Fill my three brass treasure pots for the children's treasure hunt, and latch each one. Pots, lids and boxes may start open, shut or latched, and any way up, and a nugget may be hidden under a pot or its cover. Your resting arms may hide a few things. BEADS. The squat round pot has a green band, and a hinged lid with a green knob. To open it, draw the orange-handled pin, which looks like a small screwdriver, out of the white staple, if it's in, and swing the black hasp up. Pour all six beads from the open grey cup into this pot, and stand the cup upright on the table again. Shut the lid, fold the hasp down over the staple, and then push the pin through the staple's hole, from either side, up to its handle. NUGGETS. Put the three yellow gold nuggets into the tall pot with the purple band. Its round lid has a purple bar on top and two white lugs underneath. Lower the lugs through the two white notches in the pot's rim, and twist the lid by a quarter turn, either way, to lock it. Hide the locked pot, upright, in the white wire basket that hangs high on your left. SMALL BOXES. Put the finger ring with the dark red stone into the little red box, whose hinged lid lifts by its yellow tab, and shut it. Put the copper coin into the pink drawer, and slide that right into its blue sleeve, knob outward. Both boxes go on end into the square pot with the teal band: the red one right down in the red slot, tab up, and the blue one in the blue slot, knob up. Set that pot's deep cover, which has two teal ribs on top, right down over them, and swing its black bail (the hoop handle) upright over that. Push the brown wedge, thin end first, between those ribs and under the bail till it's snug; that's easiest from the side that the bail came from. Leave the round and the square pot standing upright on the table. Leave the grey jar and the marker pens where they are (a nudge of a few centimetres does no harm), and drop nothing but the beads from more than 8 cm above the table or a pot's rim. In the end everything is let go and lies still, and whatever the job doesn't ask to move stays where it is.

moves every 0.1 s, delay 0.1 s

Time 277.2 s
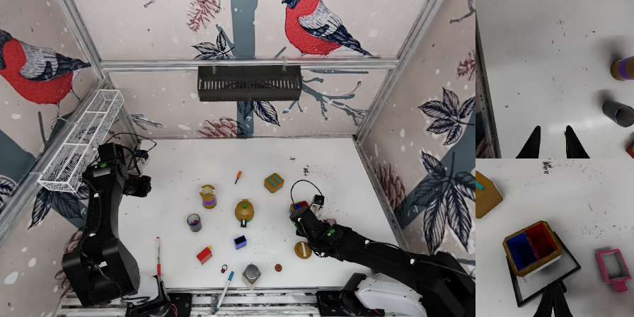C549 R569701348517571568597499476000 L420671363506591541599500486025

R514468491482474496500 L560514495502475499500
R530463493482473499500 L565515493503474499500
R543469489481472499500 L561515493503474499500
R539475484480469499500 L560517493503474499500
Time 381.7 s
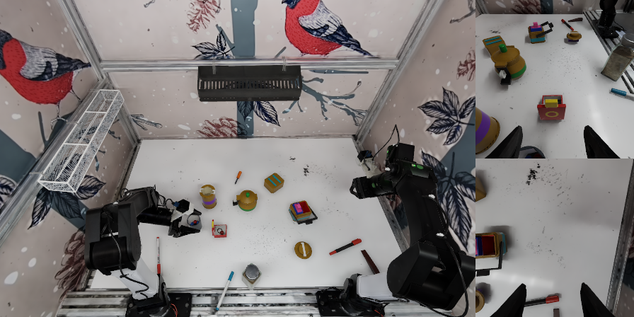C549 R608672364492591541598500519053 L468691342591541504504501400061

L501499500
hold
hold
hold
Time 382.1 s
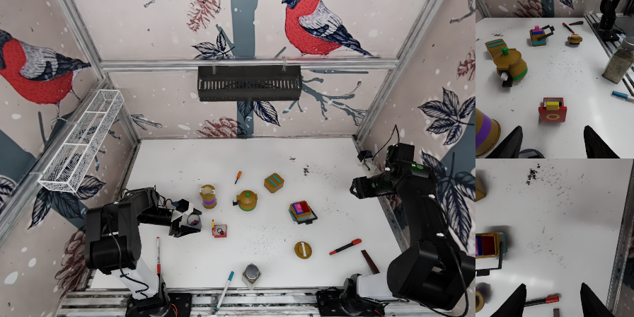C549 R608672364492591541598500519053 L468691342592539505505501400061

L508506506499499501500
L517511512500497501500
L523513511
L525510510502498501500
L522504507503499501500
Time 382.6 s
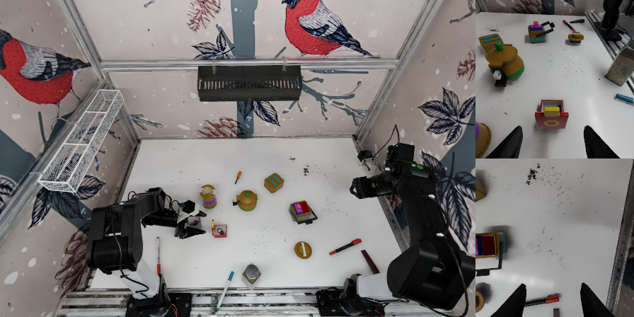C549 R608672364492591541598500519053 L473696342592540504505498400061

L520502504503500500500
L514500503
L507497504503500500500
L503495506504499500500
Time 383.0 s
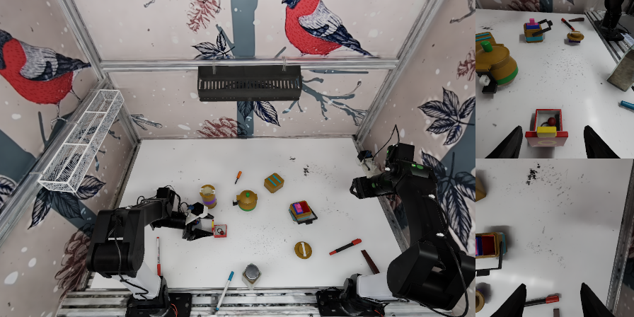C549 R608672364492591541598500519053 L479698341592540503505496400061

L502494505504500500500
L502494505505500500500
L502494504504500500500
L502495503504500500500
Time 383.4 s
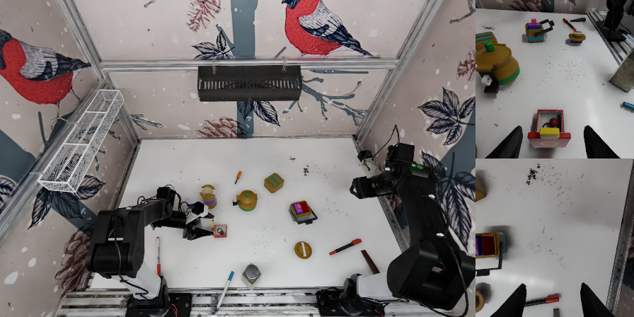C549 R608672364492591541598500519053 L479698342592540504505497400061

L501497502
hold
hold
hold
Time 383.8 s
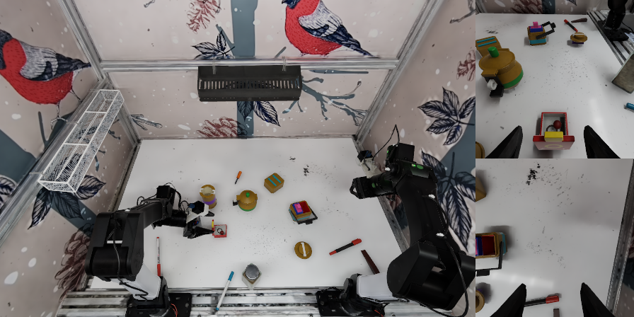C549 R608672364492591541598500519053 L479696343591540505505500400061

hold
L500501499499500500495
L500501499499500500495
L500501499500500500494
L500501499500500500494
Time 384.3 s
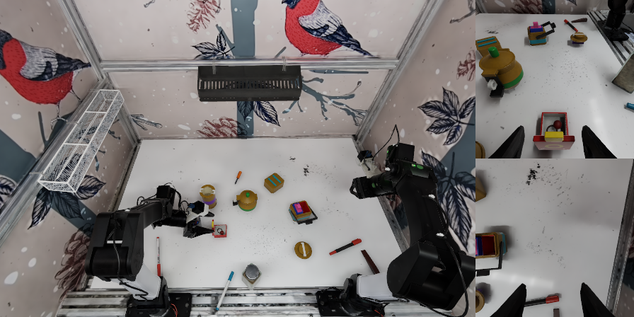C549 R608672364492591541598500519053 L479696343591540505505500400057

L500500499500500500494
L500500500500500500494
L500500500500500500494
L500499500500500500494
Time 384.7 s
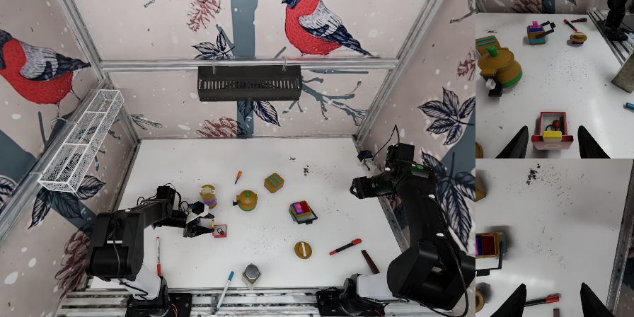C549 R608672364492591541598500519053 L479697343591540505505500400048

L500500500500500500494
L500500500500500500494
L500499501500500500494
L500500500500500500494
